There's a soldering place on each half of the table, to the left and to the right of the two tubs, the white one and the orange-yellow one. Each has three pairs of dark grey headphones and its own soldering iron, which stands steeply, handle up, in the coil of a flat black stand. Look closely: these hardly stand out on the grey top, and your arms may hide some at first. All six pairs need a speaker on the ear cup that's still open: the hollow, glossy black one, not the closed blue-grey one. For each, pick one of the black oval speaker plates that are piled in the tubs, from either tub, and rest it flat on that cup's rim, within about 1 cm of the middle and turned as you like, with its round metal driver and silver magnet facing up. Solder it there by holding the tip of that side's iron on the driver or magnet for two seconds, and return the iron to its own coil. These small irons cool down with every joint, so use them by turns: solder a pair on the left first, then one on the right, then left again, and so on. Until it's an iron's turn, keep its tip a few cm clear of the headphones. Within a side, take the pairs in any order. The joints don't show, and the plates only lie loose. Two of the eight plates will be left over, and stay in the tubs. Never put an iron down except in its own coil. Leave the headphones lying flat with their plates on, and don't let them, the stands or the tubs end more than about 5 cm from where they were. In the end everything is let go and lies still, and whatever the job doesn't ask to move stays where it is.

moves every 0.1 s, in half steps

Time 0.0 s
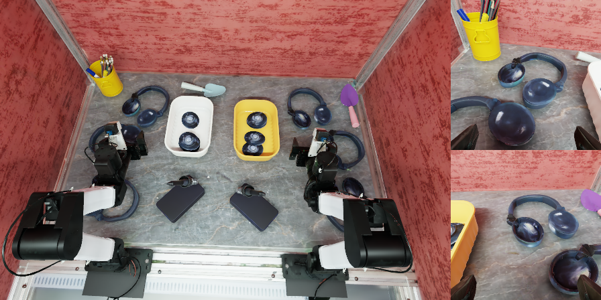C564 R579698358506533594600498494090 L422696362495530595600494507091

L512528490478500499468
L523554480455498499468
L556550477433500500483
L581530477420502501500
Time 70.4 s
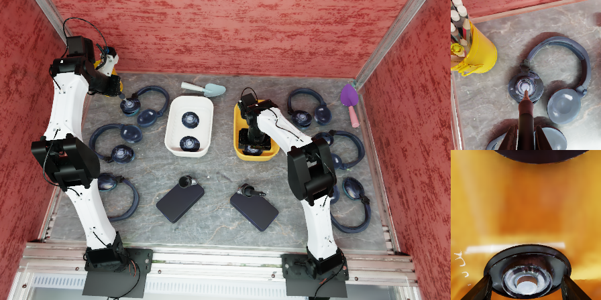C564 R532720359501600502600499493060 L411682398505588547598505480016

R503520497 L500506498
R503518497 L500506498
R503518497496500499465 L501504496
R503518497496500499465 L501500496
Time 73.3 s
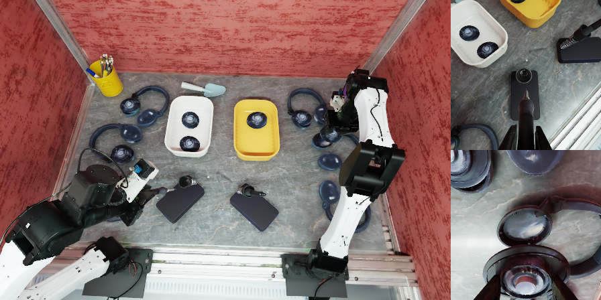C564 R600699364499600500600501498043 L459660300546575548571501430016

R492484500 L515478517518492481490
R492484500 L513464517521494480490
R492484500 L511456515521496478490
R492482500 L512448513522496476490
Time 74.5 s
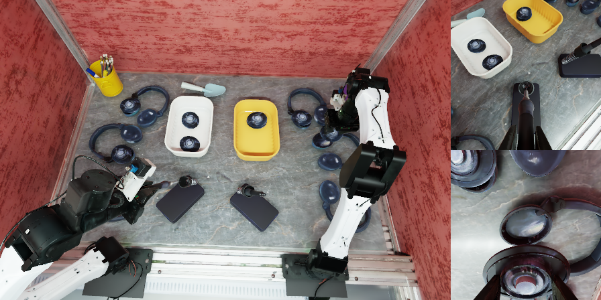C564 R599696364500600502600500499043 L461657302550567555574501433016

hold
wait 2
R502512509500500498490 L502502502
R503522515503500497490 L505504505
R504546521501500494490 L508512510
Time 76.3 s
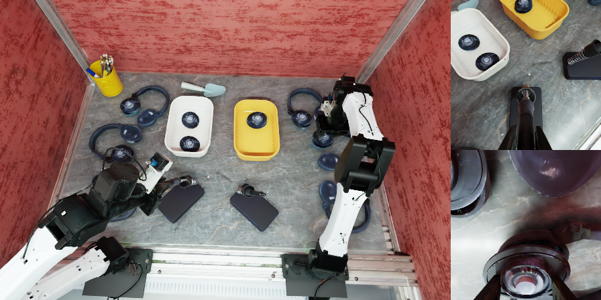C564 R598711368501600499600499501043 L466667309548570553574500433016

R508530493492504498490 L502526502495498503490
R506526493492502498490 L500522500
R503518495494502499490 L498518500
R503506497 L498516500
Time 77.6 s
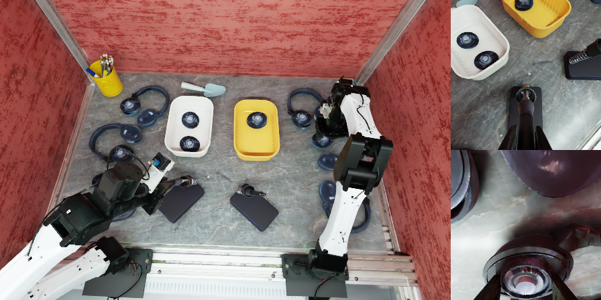C564 R598715367501600496600499500043 L467669309547571553574500433016

L497508497
L497508497
L497508497
L497508497
L497508495
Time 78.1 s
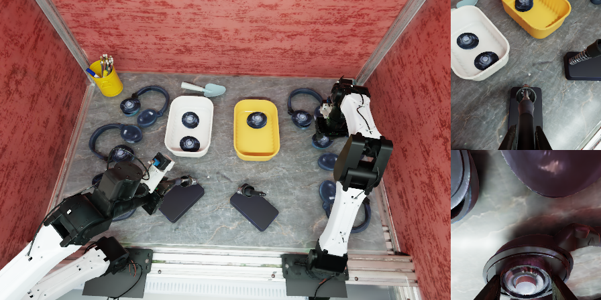C564 R598715367502600496600498500043 L467669309547571553574500433016

R502500500500500500518 L497510495495502505490
R502500500500500500518 L495510495492502509490
R500498502500500500515 L497510497490502508490
R495498503 L497508497488502510490
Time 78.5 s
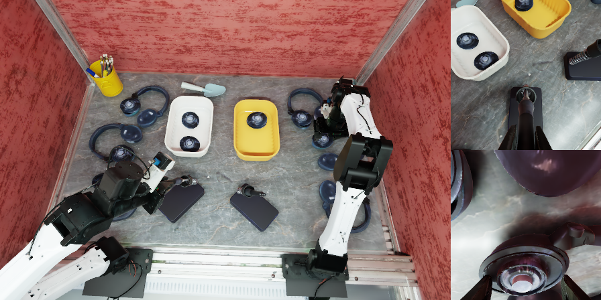C564 R599715367504600495600496500060 L467669310547571552574500433016

R495480505506500501500 L495510497490502510490
R496464509512500501500 L493510496490502508490
R494430511520498500500 L493510494492502509490
R491394512531496499500 L493510494492502509490
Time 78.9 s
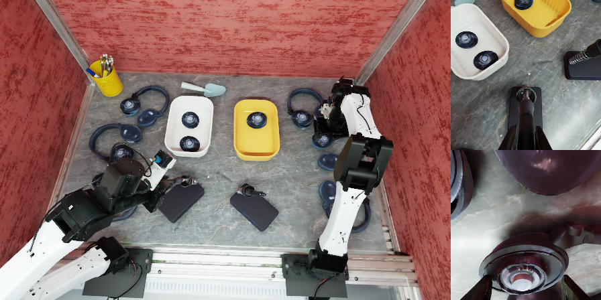C564 R599714367504600495600496500060 L468669310547572551574499433016

R476366499539490500473 L493510492492502507490
R460352485542482503473 L493510492494502507490
R431368452538472506485 L495512495494502507490
R407392427532462511500 L497514497494502507490
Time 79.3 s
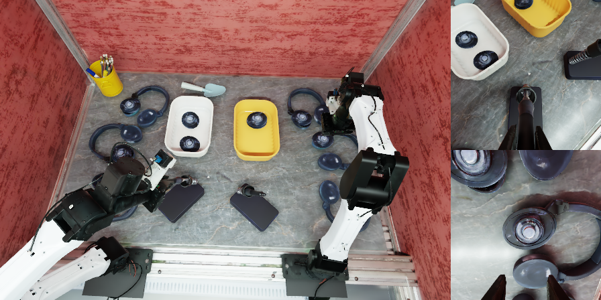C564 R594695361505599512600495505034 L468669310546572551574500433016

R388414402526454514500 L500518500494502507490
R382422393523452515500 L503522503494502507490
R383424389523452517500 L507530508492502507490
R381426386523452517500 L512538513492502507490
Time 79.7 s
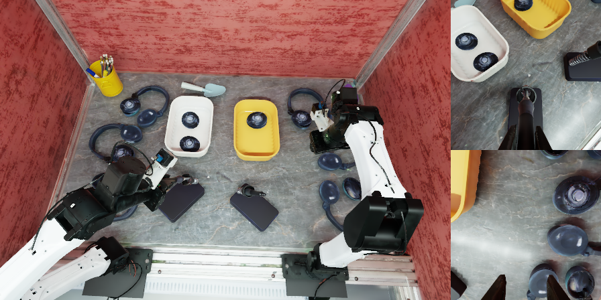C564 R579686344497598519597499523034 L468668311547572551574500433016

R384428383521454517500 L514550513490502508490
R383432377519454518500 L510560512489500512490
R388436374517456518500 L503568505484500515490
R391438370515458517500 L510530512
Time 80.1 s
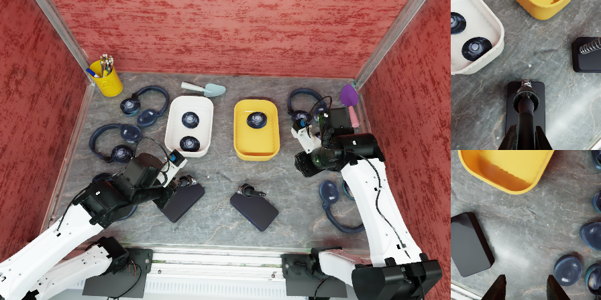C564 R560673324485595528588500548034 L471681313541580544574500433016

R392440374515460516500 L510498510505500497490
R394442377515462516500 L507498508
R404456395513468515500 L507500506503500497490
R418470415513474515500 L505500507
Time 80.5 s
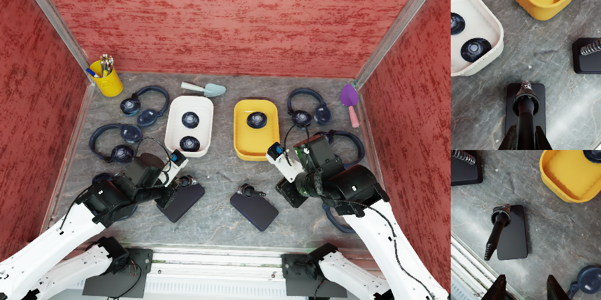C564 R543665307472591531574500567034 L471681314541580544574500433016

R442494447508484510500 L503494503
R458508466505490507500 L502490500
R477504491505498507500 L500488500
R485496501507500508500 L500488500
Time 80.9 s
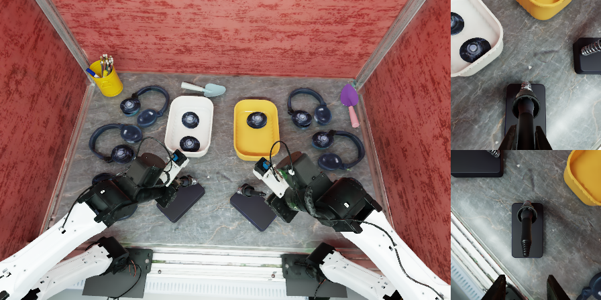C564 R535666299468591528567501574034 L471682314541580544574500433016

R490488506509502508500 L500488500
R491488504509500508500 L500488500
R491490502507498508500 L500488500
R491490502506498510500 L500488500
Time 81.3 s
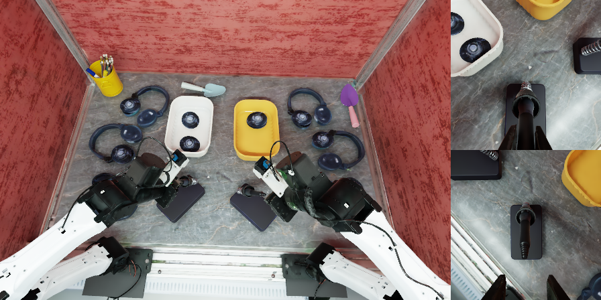C564 R535666299468590529568500573034 L471682314541580544574500433016

R494490501507498508500 L500490500
R494492501505498505500 L502492502
R496494499 L502492502
L503494503
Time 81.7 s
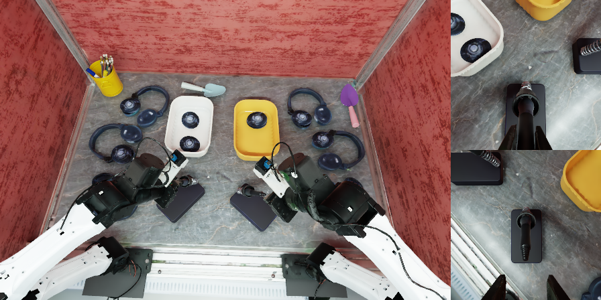C564 R535665299466588532568500574034 L471682314541580545574500433016

L502494502
L502494502
L502494502
L502494502
L503494503
L503494503
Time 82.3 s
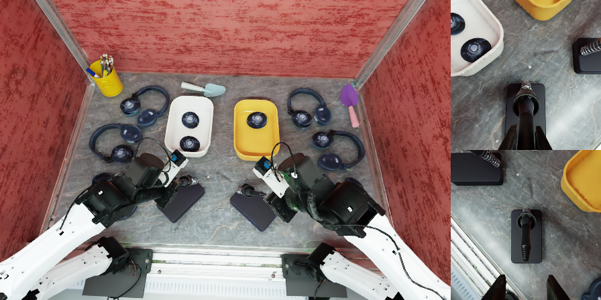C564 R534665299466588532568500574034 L471682314541580544574500433016

L503496503
L503496503
L503496503
R492506509502500502500 L503496503502500500519
R484512517505502507500 L503496503502500500519
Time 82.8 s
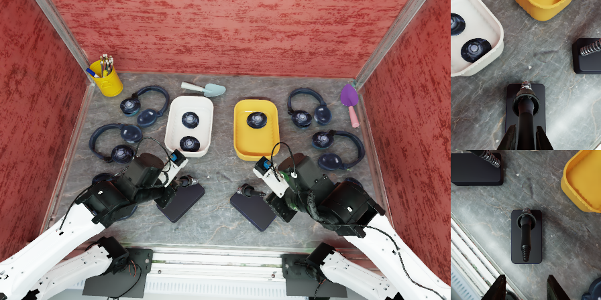C564 R534665300465588532568500574034 L471681314541579545574500433025

R474534527506502510500 L502498502500500500516
R466548534508502510500 L498504502
R462562535510500510500 L493504494
R460564534510500510500 L489500485497502503500
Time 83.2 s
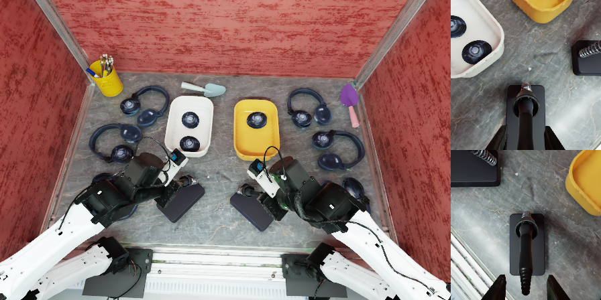C564 R532674302465588532568500573034 L471680314541579545574500433033

R467558530509500508500 L473480472
R472546527507500508500 L462460457
R479528520503500505500 L457432454500496500500
R487518514 L456418456500492498500
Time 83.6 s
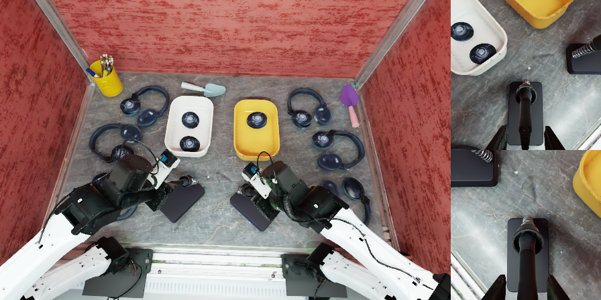C564 R528684305464587533568501573034 L467670310544576548574500433033

R492506510 L483428484497484497500
R495504505 L512446511492478498500
R497502503 L542488554484472501527
R497502503 L557524588474466505527
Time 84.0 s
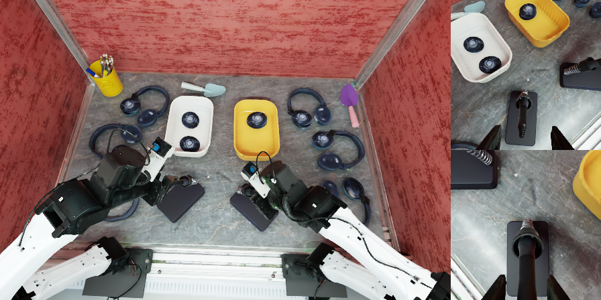C564 R528685305463587533568501573034 L471658313543574551580496440052

L544560618472460506515
L531570633475456503500
R500500502498500500466 L506574641477454501500
R500500500498500500466 L500574643480454500500
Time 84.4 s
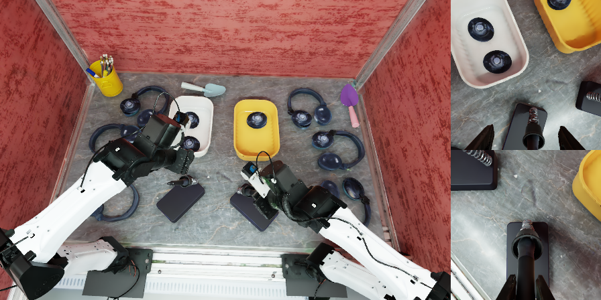C564 R528685305463587534568500573015 L475671335527585545591493460060

R500500498498500498485 L498580643477456501500
R502498498498500498485 L495590636475456503500
R508494493497500497485 L497590620475462503500
R513490488 L496592604476466505500
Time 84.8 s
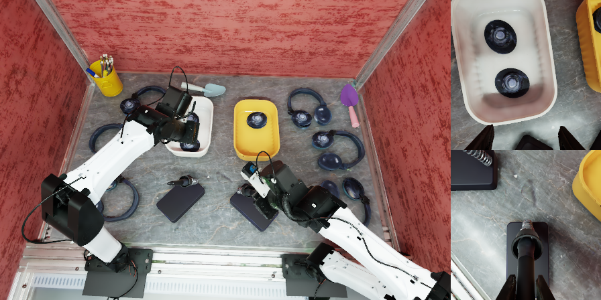C564 R528685305463587534568500573016 L475685358515591540598491482060

R524474476 L495582571478476506500
R534460464 L495574544480482506500
R550438449500502500490 L491552514484490507500
R558424441502502500490 L490534500489494506500
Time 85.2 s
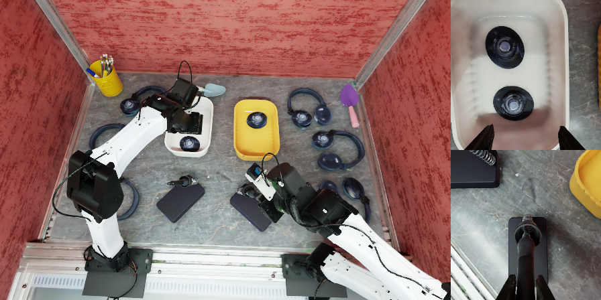C564 R530681303462586534568500573016 L476693367512593536599491490060

R560418439503500503490 L490522492491496504500
R562418442504502501490 L488520489491496504500
R558418447502500500490 L488520489491498504500
R557412453504500501490 L488520489491498504500
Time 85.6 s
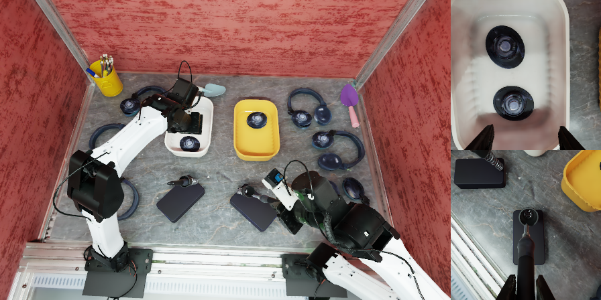C564 R539665294459582539569500573016 L476693367511593535599491491060

R558418488503508497490 L490520492491498504500
R556426516503512495490 L491520492493498505500
R563456567497524487490 L495516493495500503500
R564480602493530484490 L499506496
